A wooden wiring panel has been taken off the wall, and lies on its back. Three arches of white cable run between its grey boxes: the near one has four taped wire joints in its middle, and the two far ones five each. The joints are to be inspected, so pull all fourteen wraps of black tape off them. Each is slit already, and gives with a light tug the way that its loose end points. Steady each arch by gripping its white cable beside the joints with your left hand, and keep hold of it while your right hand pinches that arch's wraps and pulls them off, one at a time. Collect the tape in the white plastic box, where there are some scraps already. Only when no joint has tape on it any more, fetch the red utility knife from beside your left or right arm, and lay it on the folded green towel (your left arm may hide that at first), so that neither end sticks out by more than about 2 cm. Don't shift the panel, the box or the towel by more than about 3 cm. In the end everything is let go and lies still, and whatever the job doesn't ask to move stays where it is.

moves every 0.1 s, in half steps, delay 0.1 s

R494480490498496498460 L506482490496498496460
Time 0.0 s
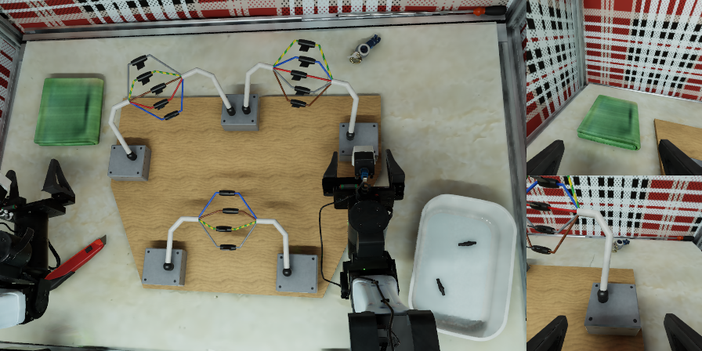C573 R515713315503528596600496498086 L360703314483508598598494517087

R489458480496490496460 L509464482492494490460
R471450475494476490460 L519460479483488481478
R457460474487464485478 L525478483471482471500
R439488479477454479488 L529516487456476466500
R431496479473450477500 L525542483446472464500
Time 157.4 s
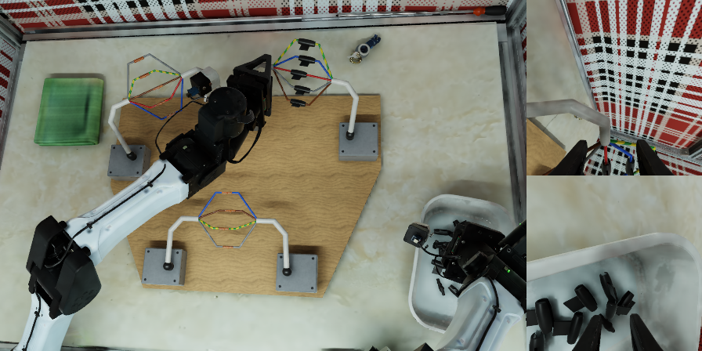C573 R558730277496589546537459583024 L476698356536533587511405531044

R479428513508496500500 L499514520
R473408529518492497500 L499512512
R466408542522488499500 L498512508
R452418548524486505500 L496512506
R447424557524486507500 L496512506
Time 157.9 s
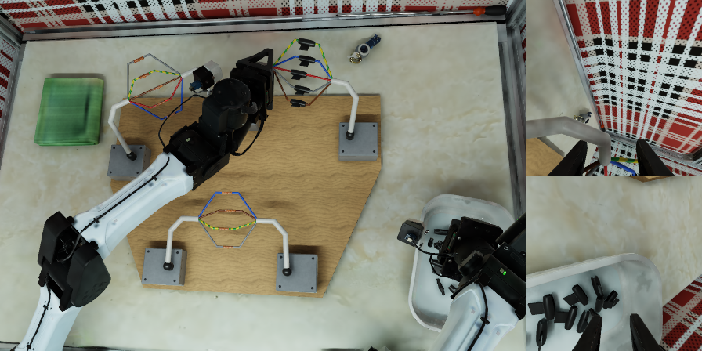C573 R553720280495587550532454583024 L476699359536534587511406532044

R445426561526486509500 L496510504
R445426567528488509500 L494510504498502500460
R445426571530488507500 L496508504498502500460
R445426575532490506500 L498502504500502498479
R446424579534490506500 L500498502502502498491
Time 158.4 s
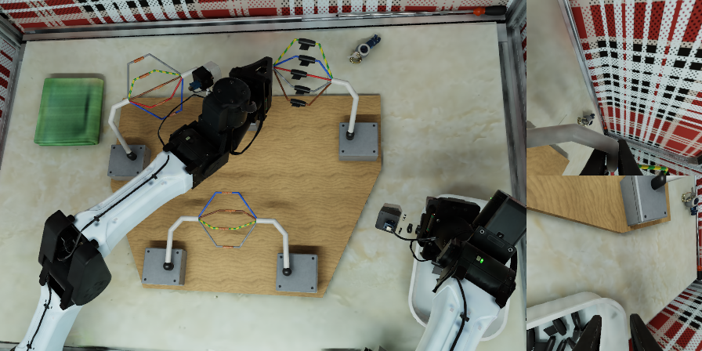C573 R542712289485580557525447581024 L476700360535536587512407533010

R448420581536490506500 L500498502502502498491
R448418583538490504500 L500496502502502498491
R448416583538490504500
R448416585538490506500
R448416585538490506500
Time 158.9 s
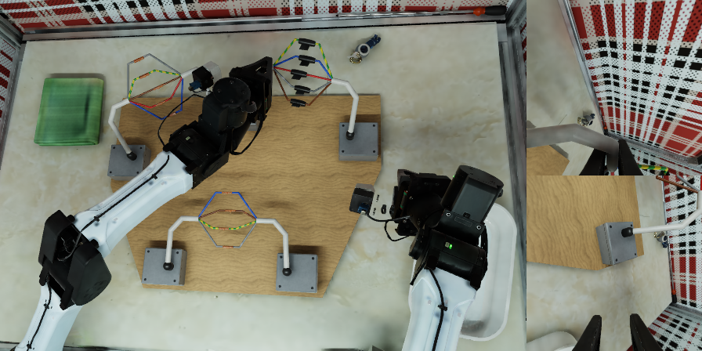C573 R530705300476571566520437575024 L476700360535536587512407533010

R446418587538488508500
R444422587538488508500
R444422585538488508500
R444418585538488508500
R442414587540488508500
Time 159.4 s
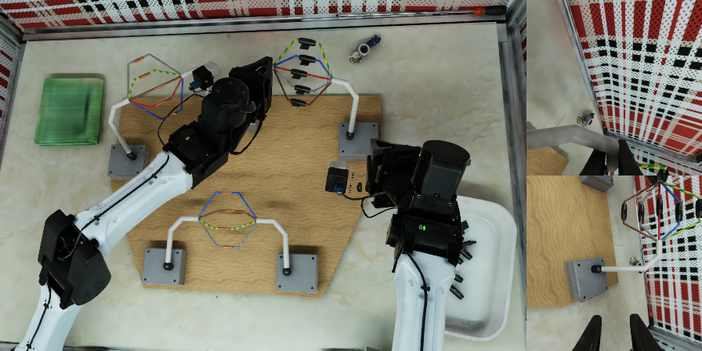C573 R519698313468560573516428567024 L476701360536535587512406533010

R442412587540486508500
R440414585541486510500
R442412585541486510500
R440412583541486510500
R442416585541486510500
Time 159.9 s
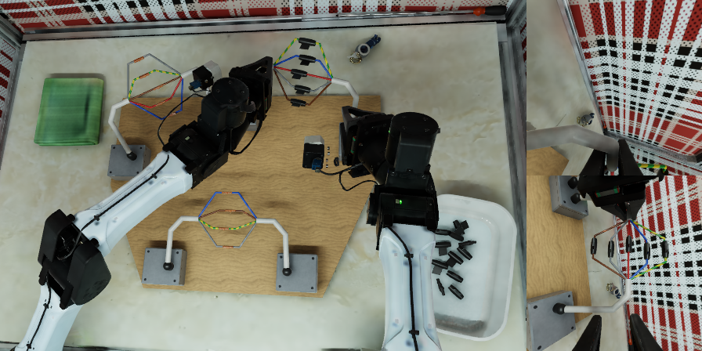C573 R508692326458548577513419557024 L476701360536535586512406533010

R448422581539486510500
R455428574536488508500
R463432562534490508500
R472434545528492507500
R478440539524494507500
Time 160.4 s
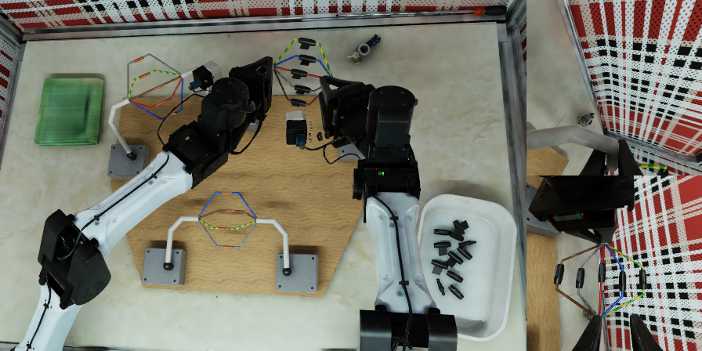C573 R500689338451537579512413548024 L476701360536535586512406533010

R482446539520496505500
R482454539518498505500
R484460535516498505500
R485462531516498505500
R487460531516500503500
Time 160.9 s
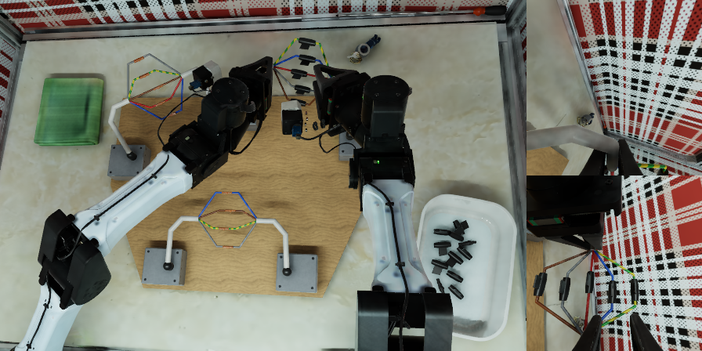C573 R498688343449534579512412545024 L476701360536535586512406533010

R488458533516500503500
R489456529514500503500
R491458524514500503500
R493460520514500503500
R493462518512500503500
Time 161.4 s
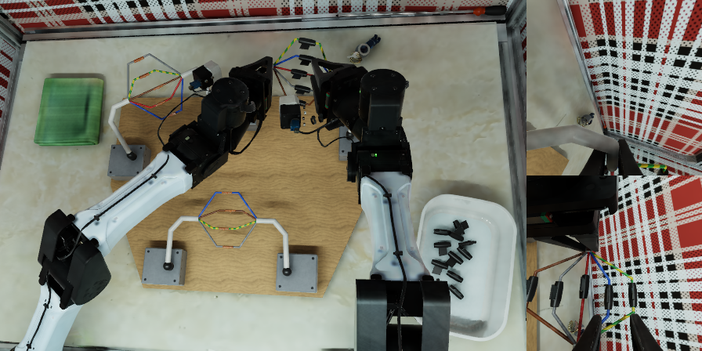C573 R497688346449533579511411544024 L476701360536535586512406533010

R493462518512500503500
R493458516514500503500
R493460514512500503500
R493462514512500503500
R495466512512500503500
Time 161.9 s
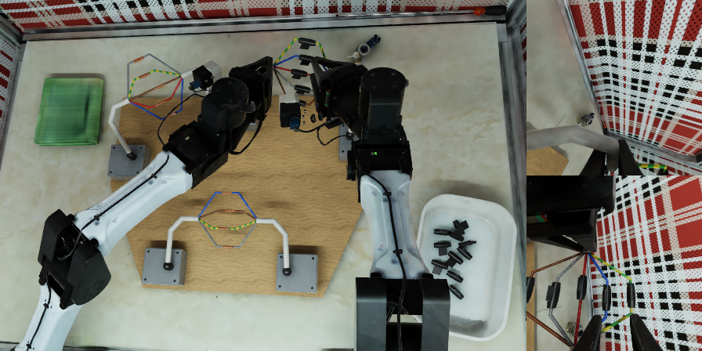C573 R497687347449532580512411543024 L476701360536535586512406533010

R496476508508502504500
R498490504
R500496502
hold
R504502502
